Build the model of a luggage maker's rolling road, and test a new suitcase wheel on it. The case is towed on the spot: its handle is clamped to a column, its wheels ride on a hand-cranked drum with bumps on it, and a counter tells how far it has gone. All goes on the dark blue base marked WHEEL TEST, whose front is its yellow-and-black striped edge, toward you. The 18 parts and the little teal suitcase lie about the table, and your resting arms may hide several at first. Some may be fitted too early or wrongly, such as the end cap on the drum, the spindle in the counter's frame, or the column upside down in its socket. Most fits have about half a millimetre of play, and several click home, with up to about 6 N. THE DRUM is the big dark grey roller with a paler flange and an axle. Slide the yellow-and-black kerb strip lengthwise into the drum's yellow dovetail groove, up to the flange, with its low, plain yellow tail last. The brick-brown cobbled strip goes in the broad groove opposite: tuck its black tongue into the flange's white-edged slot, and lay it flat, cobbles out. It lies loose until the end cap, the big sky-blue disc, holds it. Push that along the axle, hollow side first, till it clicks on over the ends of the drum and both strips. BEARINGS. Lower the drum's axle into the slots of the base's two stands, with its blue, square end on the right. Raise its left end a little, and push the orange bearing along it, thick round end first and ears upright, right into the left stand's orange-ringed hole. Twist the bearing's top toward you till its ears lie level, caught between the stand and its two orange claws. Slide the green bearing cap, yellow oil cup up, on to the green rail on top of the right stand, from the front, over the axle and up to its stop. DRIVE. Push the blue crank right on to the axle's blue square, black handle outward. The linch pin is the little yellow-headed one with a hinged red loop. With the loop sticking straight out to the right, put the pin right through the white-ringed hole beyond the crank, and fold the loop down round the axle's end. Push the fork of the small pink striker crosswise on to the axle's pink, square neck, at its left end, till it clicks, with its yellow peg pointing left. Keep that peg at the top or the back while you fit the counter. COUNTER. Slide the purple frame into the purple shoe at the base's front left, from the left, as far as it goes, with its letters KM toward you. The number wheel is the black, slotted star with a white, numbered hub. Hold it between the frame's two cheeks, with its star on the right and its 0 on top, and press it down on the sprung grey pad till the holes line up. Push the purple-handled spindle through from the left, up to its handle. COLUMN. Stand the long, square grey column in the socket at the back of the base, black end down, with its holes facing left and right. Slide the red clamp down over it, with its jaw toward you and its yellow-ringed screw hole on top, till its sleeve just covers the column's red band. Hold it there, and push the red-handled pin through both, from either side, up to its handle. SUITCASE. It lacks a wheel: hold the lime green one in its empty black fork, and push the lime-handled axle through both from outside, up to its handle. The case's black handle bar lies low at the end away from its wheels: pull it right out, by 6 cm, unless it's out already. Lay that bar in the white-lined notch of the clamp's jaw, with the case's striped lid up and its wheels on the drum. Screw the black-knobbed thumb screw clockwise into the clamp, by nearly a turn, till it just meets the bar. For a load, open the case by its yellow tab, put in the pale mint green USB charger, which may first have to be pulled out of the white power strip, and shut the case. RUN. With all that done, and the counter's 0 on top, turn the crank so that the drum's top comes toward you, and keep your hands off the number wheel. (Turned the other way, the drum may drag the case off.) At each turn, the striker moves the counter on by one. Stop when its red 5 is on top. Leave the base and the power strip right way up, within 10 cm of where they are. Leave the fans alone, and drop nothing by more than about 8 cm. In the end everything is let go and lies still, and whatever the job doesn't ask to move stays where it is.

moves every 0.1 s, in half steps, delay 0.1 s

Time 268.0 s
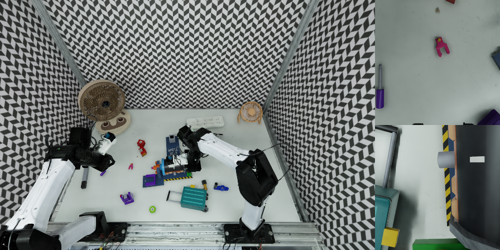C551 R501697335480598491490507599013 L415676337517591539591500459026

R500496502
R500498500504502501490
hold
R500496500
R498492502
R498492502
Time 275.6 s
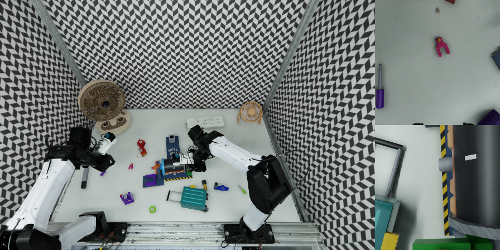C551 R502694335460591492488504599013 L415676337517591539591500459026

R501504504
R501506504
R501506504
R501506504
R501504504
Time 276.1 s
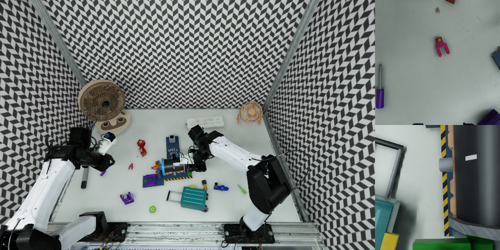C551 R502695335460591492488504599013 L415676337517591539591500459026

R501502504
R501502504
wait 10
R502502502502500502490
R504502501
hold
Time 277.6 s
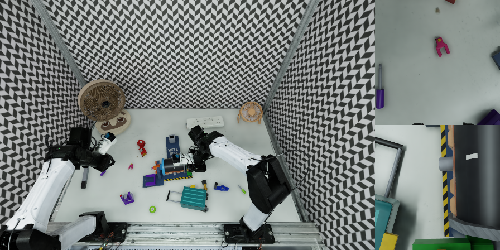C551 R502695336459591492488503599013 L415676337517591539591500459026

hold
hold
hold
hold
hold
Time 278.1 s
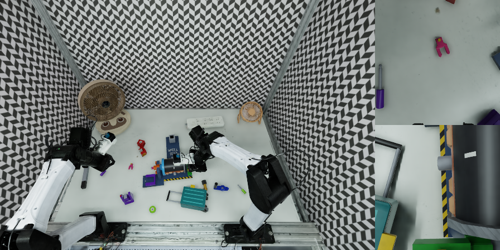C551 R503696336459591492488503599013 L415676337517591539591500459026

hold
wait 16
R500498502501500504490
hold
hold
